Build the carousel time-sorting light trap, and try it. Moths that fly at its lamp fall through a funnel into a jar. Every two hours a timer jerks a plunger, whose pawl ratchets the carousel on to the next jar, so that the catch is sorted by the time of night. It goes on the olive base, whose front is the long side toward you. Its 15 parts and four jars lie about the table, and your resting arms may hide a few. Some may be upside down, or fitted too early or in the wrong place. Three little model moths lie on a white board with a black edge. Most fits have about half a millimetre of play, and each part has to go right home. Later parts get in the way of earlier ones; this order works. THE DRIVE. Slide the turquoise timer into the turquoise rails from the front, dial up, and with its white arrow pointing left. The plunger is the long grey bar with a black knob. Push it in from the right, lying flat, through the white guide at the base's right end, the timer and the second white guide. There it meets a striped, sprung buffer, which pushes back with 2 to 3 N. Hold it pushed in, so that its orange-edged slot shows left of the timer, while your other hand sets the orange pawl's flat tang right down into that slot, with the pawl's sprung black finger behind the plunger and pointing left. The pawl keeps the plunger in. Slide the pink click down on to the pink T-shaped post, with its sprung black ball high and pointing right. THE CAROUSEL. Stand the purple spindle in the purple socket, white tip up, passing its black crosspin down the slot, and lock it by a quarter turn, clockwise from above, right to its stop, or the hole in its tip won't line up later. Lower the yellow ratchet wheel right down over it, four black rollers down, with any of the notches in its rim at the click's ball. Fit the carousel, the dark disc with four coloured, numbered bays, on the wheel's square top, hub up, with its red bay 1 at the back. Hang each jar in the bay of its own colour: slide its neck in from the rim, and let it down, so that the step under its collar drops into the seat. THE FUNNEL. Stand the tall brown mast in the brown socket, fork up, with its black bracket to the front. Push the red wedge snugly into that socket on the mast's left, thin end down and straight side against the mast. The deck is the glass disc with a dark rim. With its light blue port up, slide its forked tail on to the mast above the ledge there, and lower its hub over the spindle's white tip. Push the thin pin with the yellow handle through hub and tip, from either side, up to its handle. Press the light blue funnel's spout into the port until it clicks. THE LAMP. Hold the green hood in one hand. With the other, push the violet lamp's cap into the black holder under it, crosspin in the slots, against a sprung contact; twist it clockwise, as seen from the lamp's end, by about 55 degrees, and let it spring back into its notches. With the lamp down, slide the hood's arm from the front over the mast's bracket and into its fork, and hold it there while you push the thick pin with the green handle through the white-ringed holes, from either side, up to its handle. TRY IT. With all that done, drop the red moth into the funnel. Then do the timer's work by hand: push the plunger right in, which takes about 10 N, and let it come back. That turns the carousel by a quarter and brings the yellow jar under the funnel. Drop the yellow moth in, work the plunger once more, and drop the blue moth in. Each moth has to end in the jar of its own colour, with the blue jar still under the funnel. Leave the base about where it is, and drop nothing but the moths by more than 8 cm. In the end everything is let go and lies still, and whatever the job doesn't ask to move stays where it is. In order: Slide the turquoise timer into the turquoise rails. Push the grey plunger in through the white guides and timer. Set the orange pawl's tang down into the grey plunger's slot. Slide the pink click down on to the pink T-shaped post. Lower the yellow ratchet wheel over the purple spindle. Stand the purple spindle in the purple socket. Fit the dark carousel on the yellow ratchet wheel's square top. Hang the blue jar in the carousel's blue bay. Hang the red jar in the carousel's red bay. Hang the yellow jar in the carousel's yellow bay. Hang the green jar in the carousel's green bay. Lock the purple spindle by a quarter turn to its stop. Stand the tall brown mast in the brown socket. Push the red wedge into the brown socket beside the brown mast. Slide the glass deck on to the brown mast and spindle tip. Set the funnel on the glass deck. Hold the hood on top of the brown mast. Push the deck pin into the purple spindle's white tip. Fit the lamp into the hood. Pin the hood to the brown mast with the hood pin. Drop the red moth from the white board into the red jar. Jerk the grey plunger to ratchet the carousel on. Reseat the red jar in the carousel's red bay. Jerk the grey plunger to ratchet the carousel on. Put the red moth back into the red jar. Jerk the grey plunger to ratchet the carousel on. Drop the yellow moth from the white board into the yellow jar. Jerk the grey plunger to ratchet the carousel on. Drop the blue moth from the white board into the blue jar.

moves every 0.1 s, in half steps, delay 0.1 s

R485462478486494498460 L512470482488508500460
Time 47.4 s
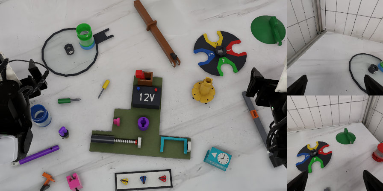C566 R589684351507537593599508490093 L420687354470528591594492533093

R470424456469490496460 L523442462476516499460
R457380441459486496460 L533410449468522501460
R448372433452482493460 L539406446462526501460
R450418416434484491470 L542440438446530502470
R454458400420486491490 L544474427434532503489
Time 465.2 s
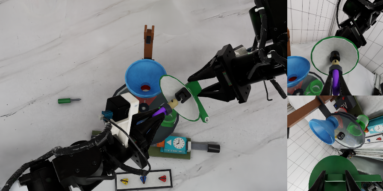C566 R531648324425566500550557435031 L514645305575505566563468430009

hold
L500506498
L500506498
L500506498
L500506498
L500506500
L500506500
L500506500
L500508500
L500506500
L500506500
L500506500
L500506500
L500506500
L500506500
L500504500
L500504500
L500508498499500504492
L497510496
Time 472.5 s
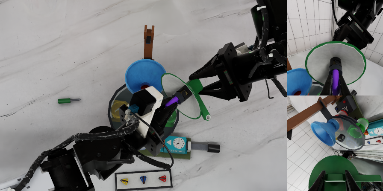C566 R531648325425566502550559436032 L521647312574507567567495426009

R495500491 L500502500544504538491
R495500491 L500502500543504536491
R495500491 L500502498543504536491
R495500491 L500502498542504537491
R497500490 L500504498542504537491
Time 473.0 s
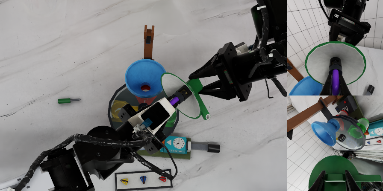C566 R531648325425566502550559437032 L521647312575508566562528427009

R497500490 L500502498541504535491
R495500491 L500502498543504534491
R495500491 L500504498543504534491
R497502490 L500502498543504534491
R497500490 L500502498541504535491
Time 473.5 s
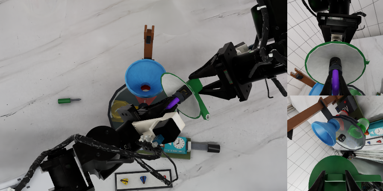C566 R531648325425566502550559437032 L520648312575508566551557436009

R497502490 L500504498541504535491
R497502490 L500504500530504524491
R498504488492500499490 L500500500500500500491
R500506486490502497490 L500500500500500500491
R502508484490502497490
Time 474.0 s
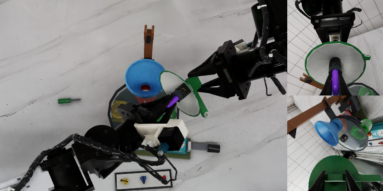C566 R531647326424565503550561438032 L520647313574507567546567442009

R500506486492500497490
R500506486492500497490
R500506486492500497490 L500500498500500502528
R500506486492500497490 L500500498500500502528
R501506490494500499490 L500500500500500502521
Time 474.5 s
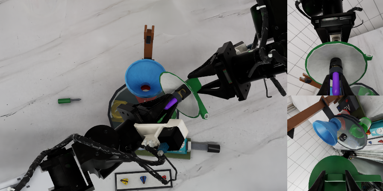C566 R531648324425567499551557435031 L520647313574507567546568442035

R503498504
R501498506
R501498506
R501498506
R501498506
R501496506
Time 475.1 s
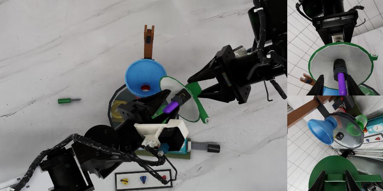C566 R531649323425567499551556435031 L520647313574507567545568442036

R501496506
R501496504
R501496504
R501496504
R500496502
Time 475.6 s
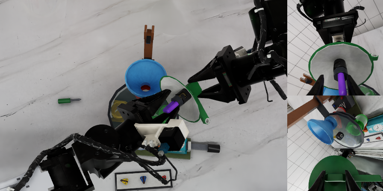C566 R531648323425566499550556435032 L520647313574507567545568442036

R500496502
R500498502
R500498502
R500498502
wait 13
L488502488
L479502479498500498500
L472504472
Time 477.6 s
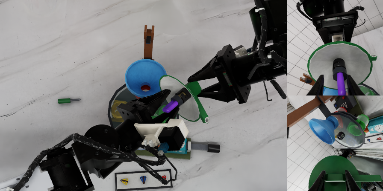C566 R531648324424565500550558435032 L519647312574508567545568442036

L479506477
R502504502 L483510478
R502504502 L485514480
R502504502 L483516480
R502504502 L483512480
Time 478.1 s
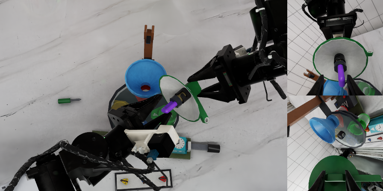C566 R531647323424565499550558435032 L515646309574507567546567442036

R503504504 L485512482
R503504504 L485512480496500501500
R503504504 L488512484
R501504504 L490514487
R501504504 L493514491
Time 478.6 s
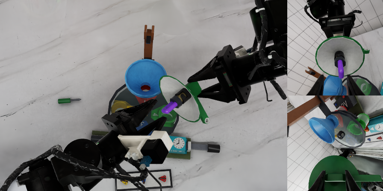C566 R531648323424565499550558435032 L513645307574506567547566441036

R501502504 L497516492
L497514492
L497512492
L497512494
L497508494
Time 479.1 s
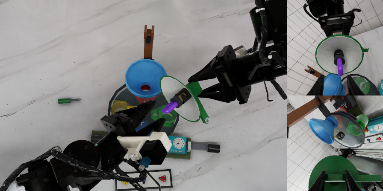C566 R531648323425566500550557435032 L513647306574508567546566441036

hold
hold
hold
hold
hold
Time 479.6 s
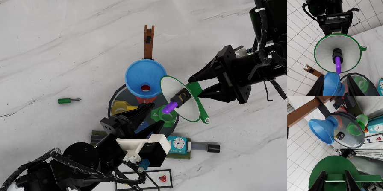C566 R531648324425566499550557435032 L512647306574508567546566441036

hold
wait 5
R492494499514490500490 L479514509494504501500
R486488500528482500490 L458530518488506504500
R480482499540474500490 L441544526480510505500
R476478499551468501490 L439552525477514507500
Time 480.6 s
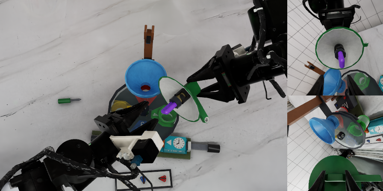C566 R529648323425566499554561441031 L506649309573510567547564440036

R478472501555466500490 L446560516475518508500
R478468501559466502490 L451566509473522508500
R480462501561466502490 L452568507471524508500
R480462499563464503490 L452564507471524508500
R478460499563464503490 L454562504471526506500
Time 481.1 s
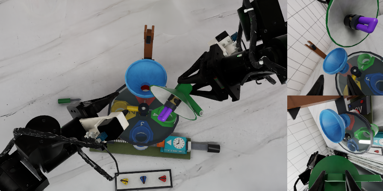C566 R525646323425566501563572471031 L491658317574521564544556430036

R478460501563464503490 L454562500473528506500
R478460501563464503490 L454564500473528506500
R478458501563464503490 L454566500473528508500
R478458501563466505490 L453564499473528508500
R478456501565466505490 L454554500477528505500
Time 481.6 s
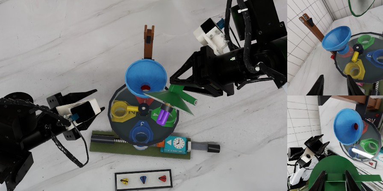C566 R520642322424564504565576506031 L477670322577534554539543418036

R478456501565464505490 L454542504480528503500
R478456499565464505490 L453532509482528501500
R478458501565464505490 L450532507482528501500
R476456501565464505490 L450534507482528501500
R476454501565464505490 L450538503480528499500
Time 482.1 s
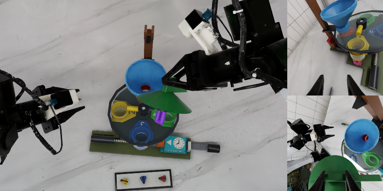C566 R516640321422562506559570541031 L464680328579544543532531410036

R476452501566464507490 L450540501480526499500
R476458501566464507490 L447540499479524497500
R476462501563466505490 L447538499479524497500
R476464501563464505490 L447538499477522495500
R474466502564464507490 L447536497477522495500
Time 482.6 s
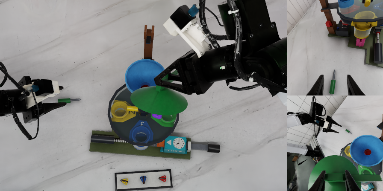C566 R512636320420559507546554571031 L451689334580552530522521405036

R474470504564464507490 L447536495475520493500
R472478504564464507490 L447536495473518494500
R472488502564464507490 L447540493471516494500
R472498502561464505490 L445540494469516496500
R472512504559464506490 L474542488471512494500
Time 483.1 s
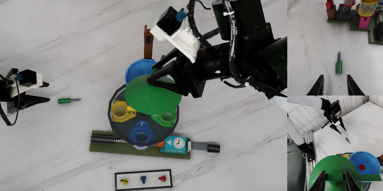C566 R508635320417555509528528592031 L438698340581557518514511402036

R473516508559464506490 L504542483475510493500
R479516521549470505490 L521526475479508491500
R484514529537478507490 L517512477482506490500
R487512534525484507490 L513504480484504490500
R491508523517488506490 L510500482486502490500
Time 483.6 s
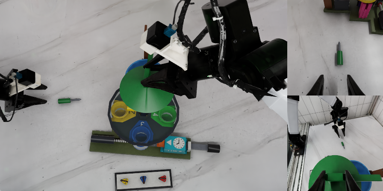C566 R505640323416553508513506599032 L437704340580558512510506401036

R497506523513492506490 L510498482486502490500
R499500520511494507490 L510498482486502490500
R499496522509494507490 L510498482489502491500
R497500523507496507490 L508494487491500493500
R497498523507496507490 L507492491493500493500
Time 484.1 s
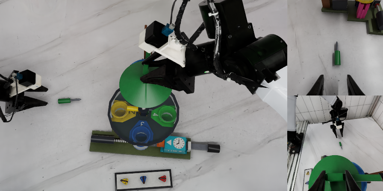C566 R506643327416554508512504599032 L437705339581557509509501400036

R497492523509496507490 L505494495495500495500
R499488518509496507490 L504494497
R498486514509496507490 L502496500
R500486512509496507490
R500486512509498507490
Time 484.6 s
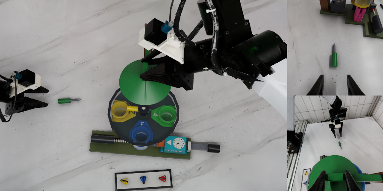C566 R505644328416553507511504599032 L438704338583556507509499400036

R500488512509498505490
R500488512509498505490
R500488512509498505490
R499488510509500505490
R499490510508502503490
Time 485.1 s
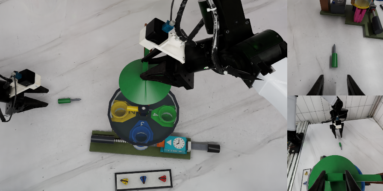C566 R505643328415552505509504600032 L438703338583555507509499400036

R499490510508502503490
R499492510506502503490
R499492510506502501490
R499494510506502501490
hold
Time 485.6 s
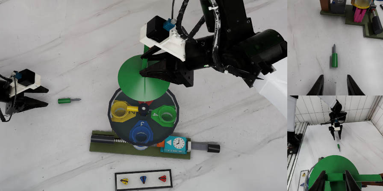C566 R505641331413549510510498599032 L438703338583555507509499400036

R500510488494500497490
R500514484489498495490
R502512484489498495490
R502512484489498495490
R502510488492500497490
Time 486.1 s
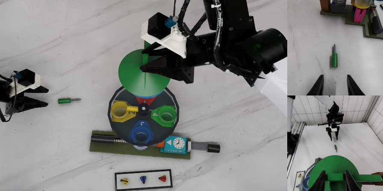C566 R506642331414550510511499599032 L438703338583555507509499400036

R501506490
R499504494
R499502494
R499502494
R497502494
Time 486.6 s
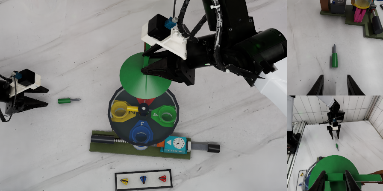C566 R506642331414551509511500599032 L438703338583555507509499400036

R499502496
hold
hold
hold
hold
